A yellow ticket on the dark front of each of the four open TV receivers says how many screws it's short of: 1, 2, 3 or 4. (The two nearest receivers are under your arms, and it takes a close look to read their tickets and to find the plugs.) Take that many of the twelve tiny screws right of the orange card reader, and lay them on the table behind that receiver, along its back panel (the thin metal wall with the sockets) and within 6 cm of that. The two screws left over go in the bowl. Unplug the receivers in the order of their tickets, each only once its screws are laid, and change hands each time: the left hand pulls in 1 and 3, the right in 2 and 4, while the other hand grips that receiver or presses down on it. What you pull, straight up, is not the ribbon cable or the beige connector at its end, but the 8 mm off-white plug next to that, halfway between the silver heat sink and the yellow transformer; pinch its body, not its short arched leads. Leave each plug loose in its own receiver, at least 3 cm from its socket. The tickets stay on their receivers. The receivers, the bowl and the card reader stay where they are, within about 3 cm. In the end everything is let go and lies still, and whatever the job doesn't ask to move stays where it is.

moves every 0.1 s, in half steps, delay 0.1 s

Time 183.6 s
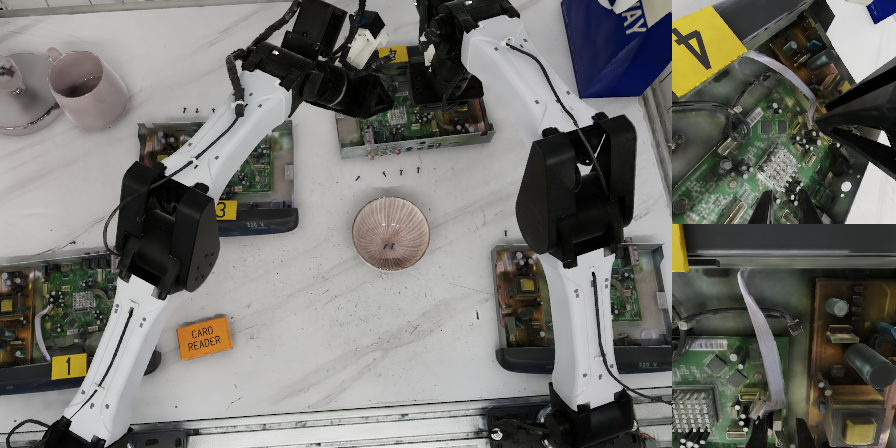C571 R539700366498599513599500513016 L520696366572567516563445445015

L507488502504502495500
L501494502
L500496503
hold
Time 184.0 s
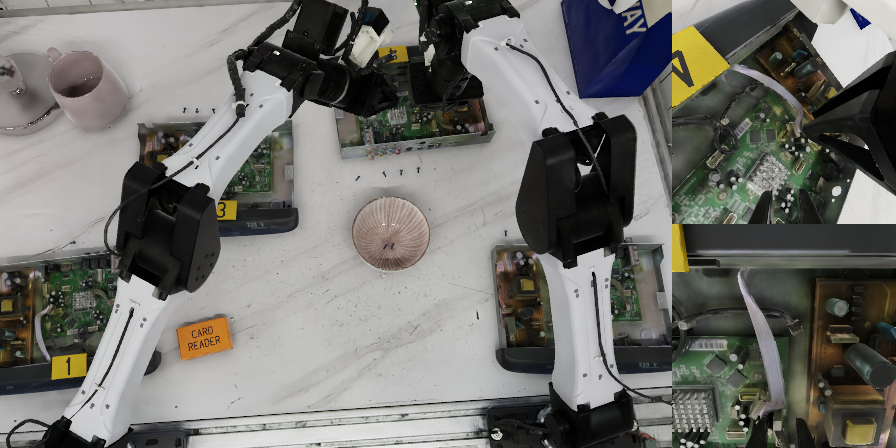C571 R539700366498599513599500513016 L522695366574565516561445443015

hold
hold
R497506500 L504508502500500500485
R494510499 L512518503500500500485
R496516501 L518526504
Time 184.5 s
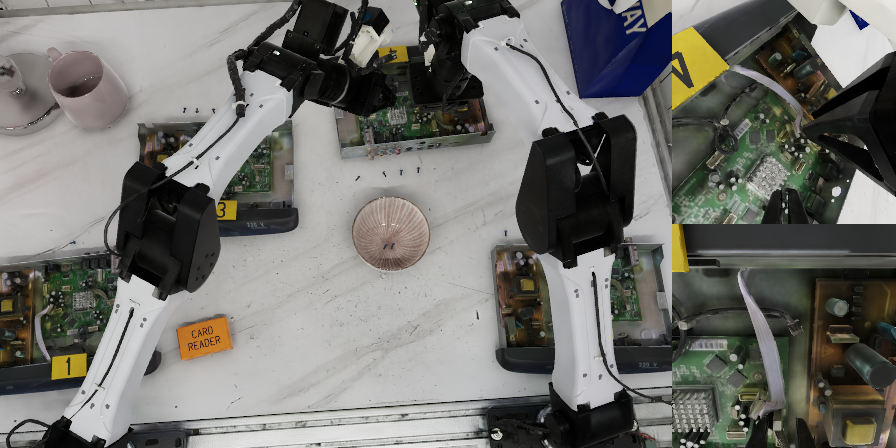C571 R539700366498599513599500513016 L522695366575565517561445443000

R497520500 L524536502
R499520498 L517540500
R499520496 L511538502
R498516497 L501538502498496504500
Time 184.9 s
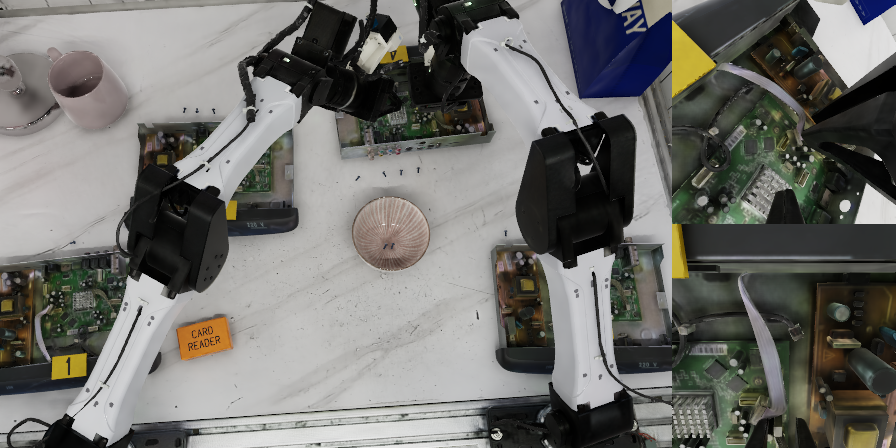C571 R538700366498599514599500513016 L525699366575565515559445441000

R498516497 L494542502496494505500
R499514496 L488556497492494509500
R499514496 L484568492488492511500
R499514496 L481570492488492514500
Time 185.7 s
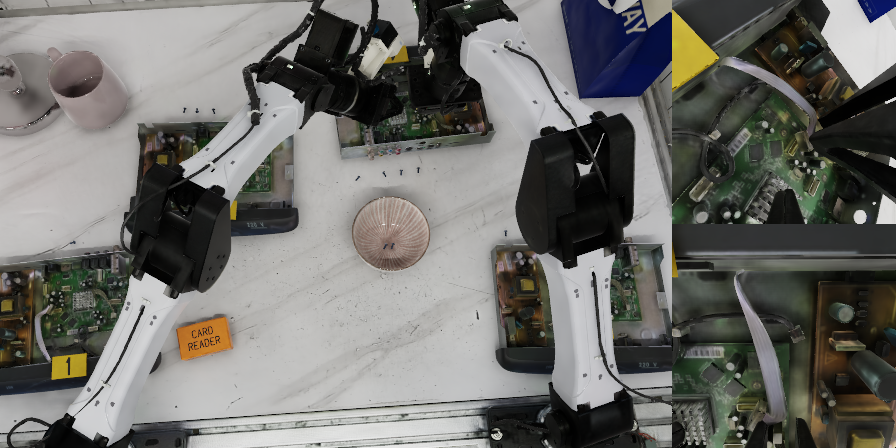C571 R538702366498599514599500512016 L526702366575564516559445441000

R499504498 L473588480481492522500
R499504498 L472594479480492523500
R502504499 L469598478480492523500
R502504499 L469602478478490524500
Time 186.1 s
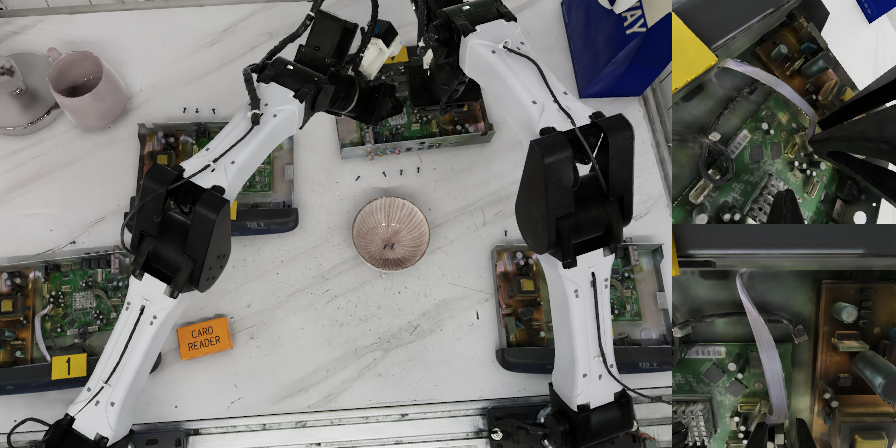C571 R538702366498599514599500512016 L526702366576564516559445441000

L469602478480490523500
L469602478480490523500
L469602478480492523500
L468602477478492524500
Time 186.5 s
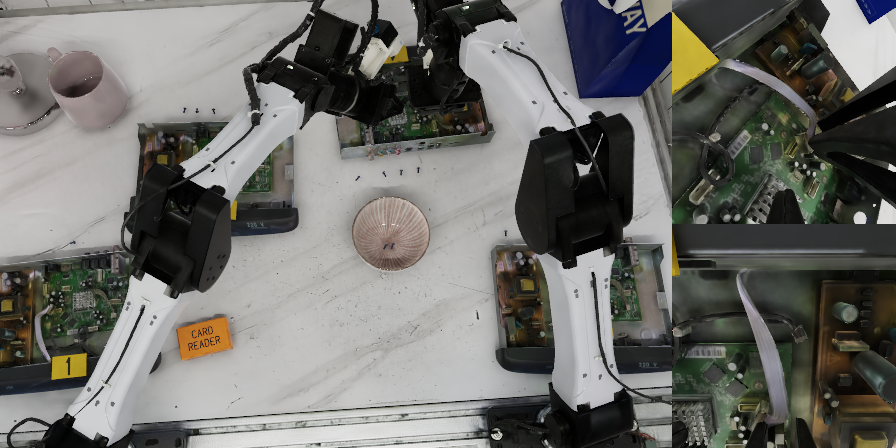C571 R538702366498599514599500512016 L526702367576563516559445441000

L468602477478492524500
L469600478480492523500
L469598478480492523500
L469598478480492523500
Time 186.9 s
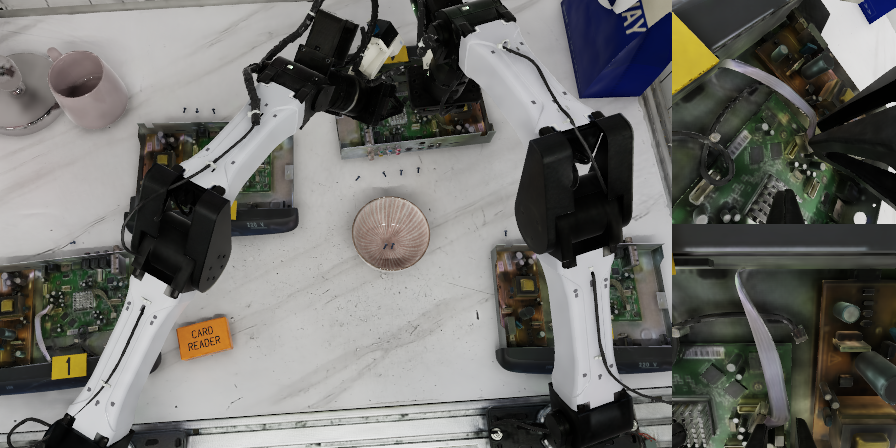C571 R538702366498599514599500512016 L526702367576563516559445441000

L470598477480492523500
R500500500497500500485 L469598478480492523500
R500500500497500500485 L469598478480492523500
R500498500500500500495 L469598478480492523500
L469598478480492523500
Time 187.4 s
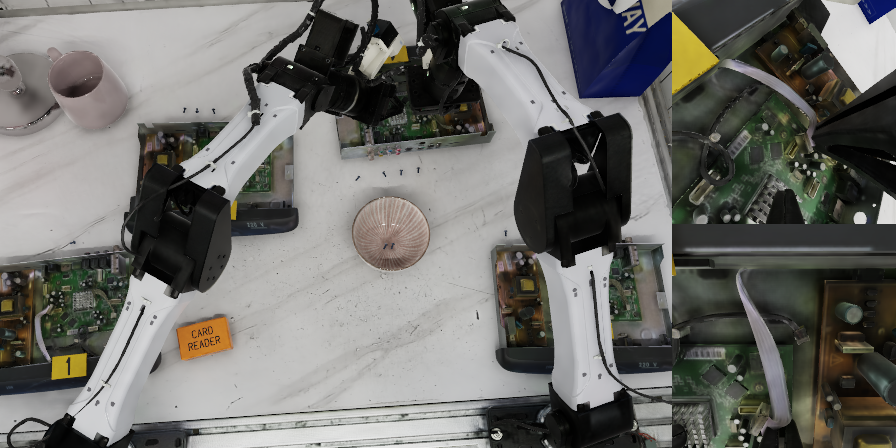C571 R538702366498599513599500512004 L526702367576563516559445441000

L469598478480492523500
L469598478480492523500
L470598477480492523500
L469598478480492523500
L469598478480492523500
L470598477480492523500
L469598478480492523500
L469598478480492523500
L469598478480492523500
L469598478480492523500
R502494499 L459630468474490529500
R502488499 L448662457467488537500
R502472499 L436692448461486544500
R500456500 L424722435455486551500
R500436500 L424722435455486551500
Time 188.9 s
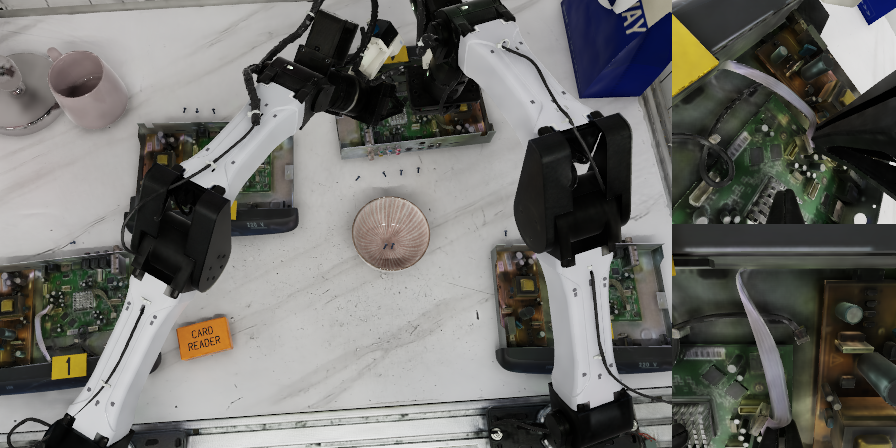C571 R538702366498599513599500512004 L526702367576563516559444441000

R500420503 L425720436455486551500
R500428500 L426714438457486549500
R502446496 L426714438455486551500
R504470492 L425718436455486551500
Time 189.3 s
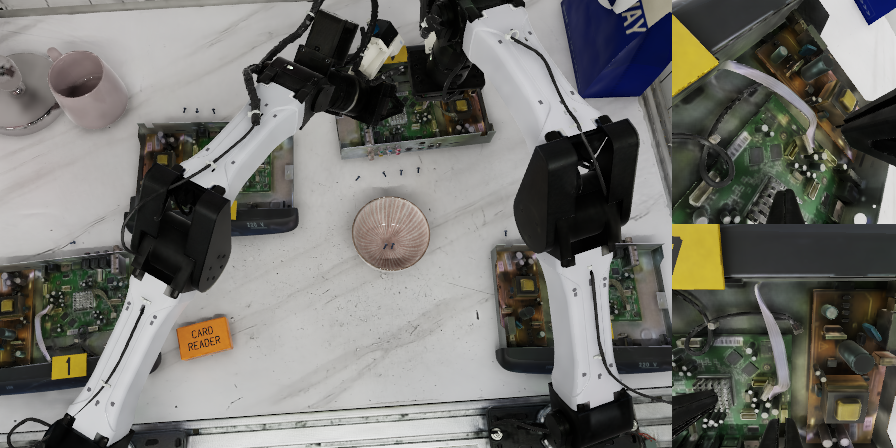C571 R538693367498599514599501512004 L526702367576563516559444441000

R504478495 L425718436455486551500
R500482500 L424720435455486551500
R498482504 L425718436455486551500
R499484506 L425714436455486551500
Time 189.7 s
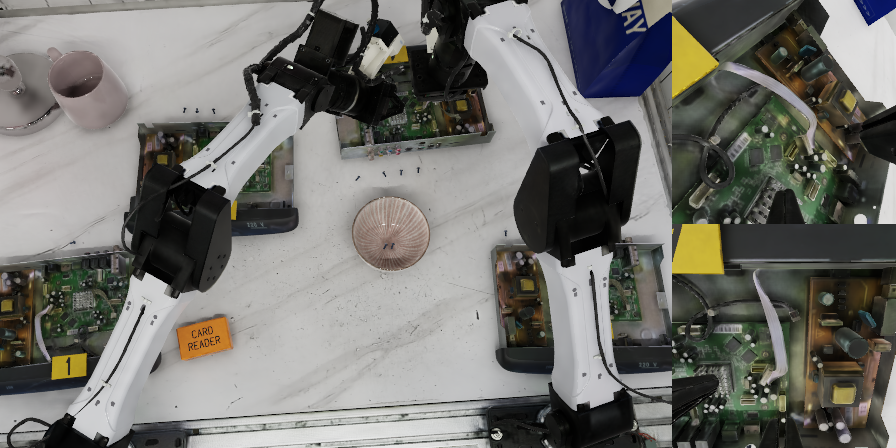C571 R538692365498599512599500512004 L526702367576563516559444441000

R499486506 L425714436457486552500
R498488504 L424720435455486551500
R498492504 L424720435455486551500
L425718436455486551500
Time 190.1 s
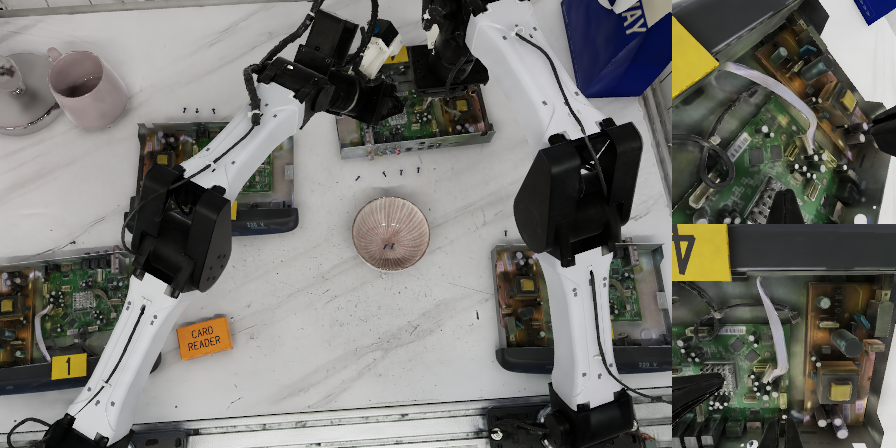C571 R538690366498599514599500512004 L526702367576563516559444441000

L425714436457486552500
R502504499 L425714436457486552500
R500504500 L424720435455486551500
R500504500 L424720435455486551500
R500504500 L425718436455486551500
L425714436455486551500
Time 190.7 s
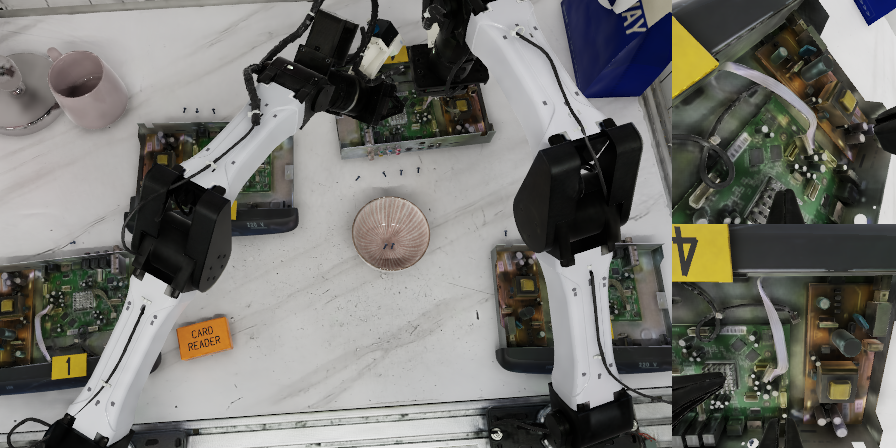C571 R538690366498599513599500512004 L526702367576563516559444441000

L425714436455486551500
L424720435455486551500
L443664450467490539500
L462604469479492526500
L482546486490496513500
L497498500498500501500
L493486498
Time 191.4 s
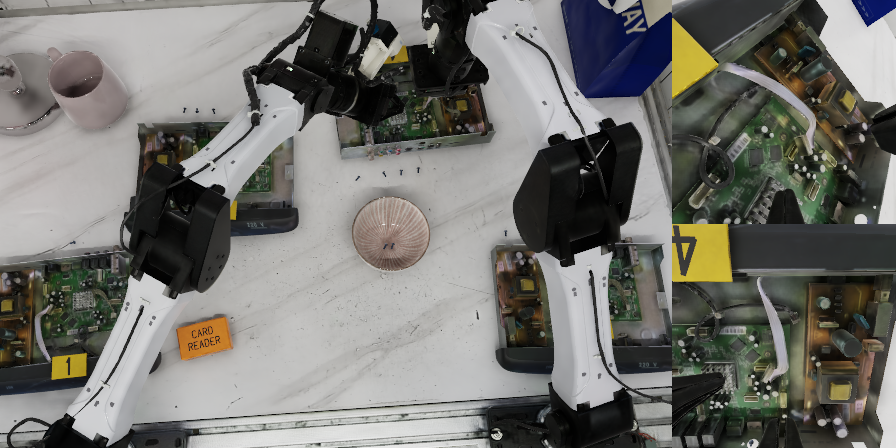C571 R538690366498599513599500512004 L526702367576562517558445441000

L488474497
L478464494
L468452494
L443426487
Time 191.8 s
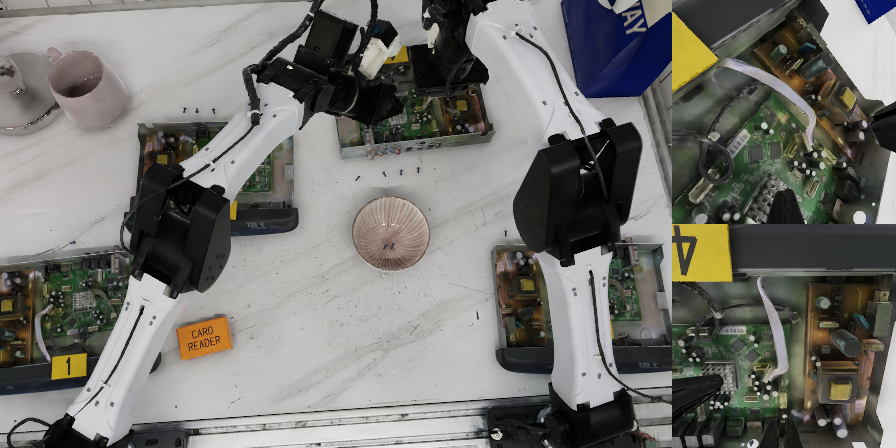C571 R538690366498599513599500512004 L525702366576563516559444442000

L423400480
R482500503502498503497 L394378482
R465498506506498505497 L380356487511500494500
R430500513513498510497 L371350484514502492500
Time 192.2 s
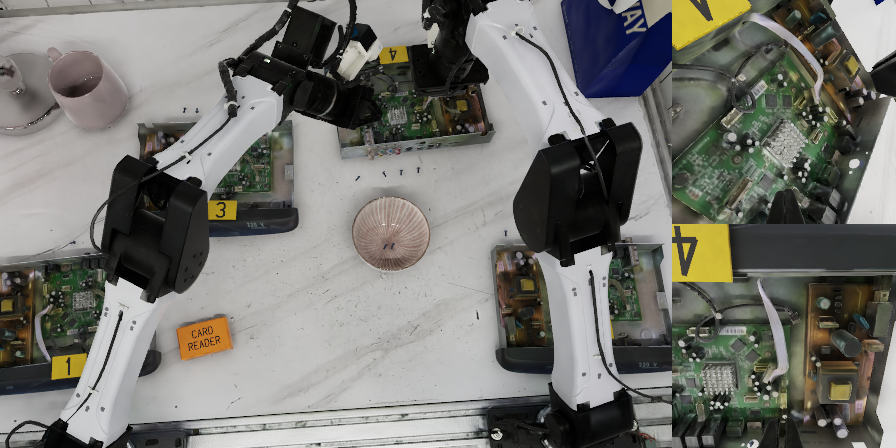C571 R537690366498599514599501513004 L511696361572568513563444446000

R402504518518498517497 L372354478514504492500
R382508523520500520497 L388372474511506492500
R379512525521500522497 L402392469510508493500
R406522525519504518497 L430414470507508492500
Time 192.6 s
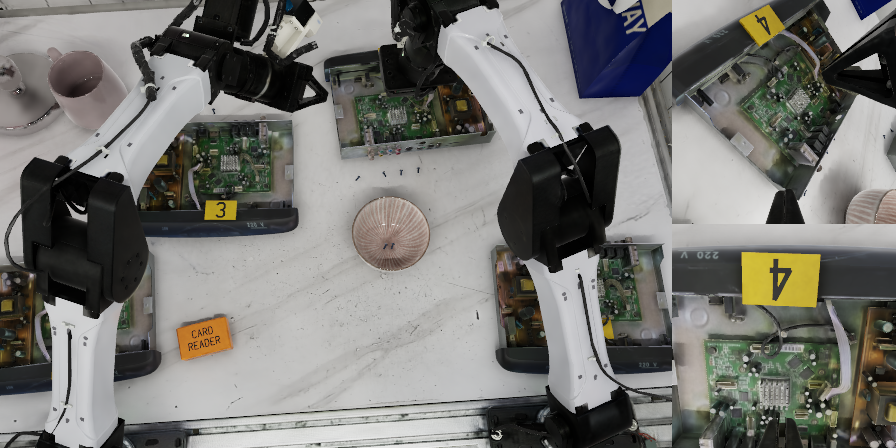C571 R521691368490597522599506516004 L492681361573566517563445445000

R429524525516504515497 L452428469505508494500
R460532523513506510497 L474438475505508494500
R476538521509504508497 L484442479508508494500
R489540516506504505497 L491442484508506494500
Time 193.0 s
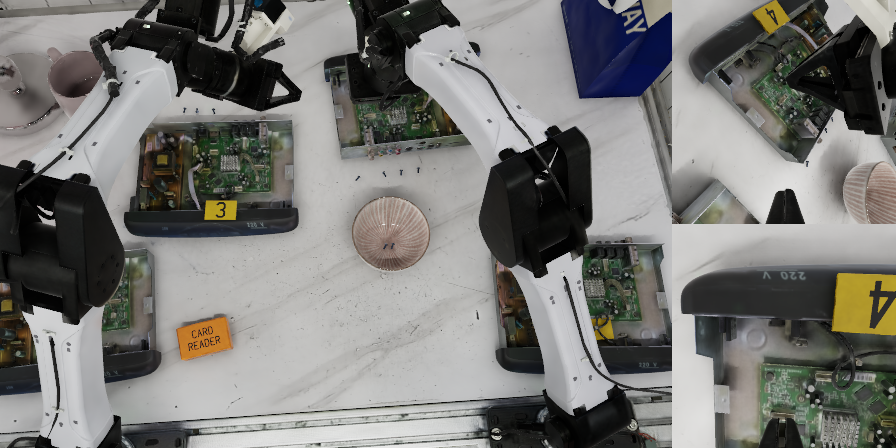C571 R513696369485595527598510516004 L486679358573567514562444445000

R491536514506504505497 L492440489510504493500
R492526513506502505497 L491440492510502493500
R494520515505502504497 L492440493510502493500
R492510513505502504497 L492440493510502493500
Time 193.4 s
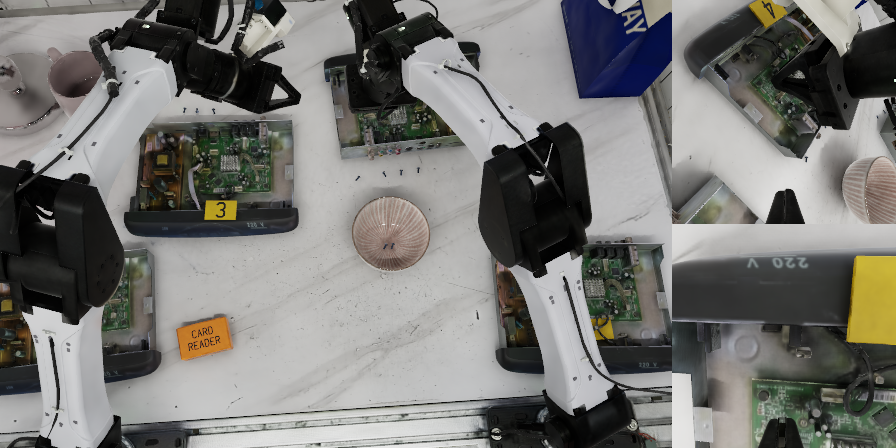C571 R513702369485595527598511516004 L486679357573567513561444444000

R494506512505502504497 L492440493510502493500
R496504508 L494444495510502493500
R498502507 L498460497506502495500
R498500507 L500486497
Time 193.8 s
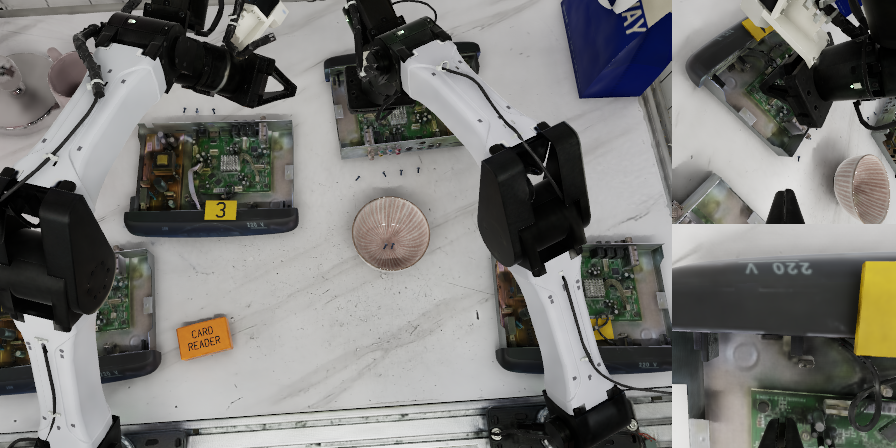C571 R512703370485595528598511516004 L485671357575564516559445441000

R498498507 L502506499
R496498508 L501510502
R498498507 L502510503
R495498506 L501508504
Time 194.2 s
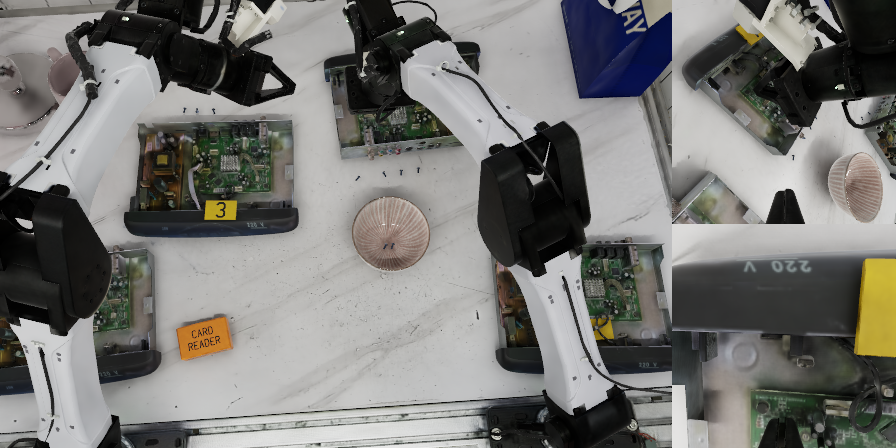C571 R512703370485595528598511515004 L485671356575564515559444441000

R495498506 L501508504
R496498505 L501508504
R498498507 L501508504
R498496507 L501508504
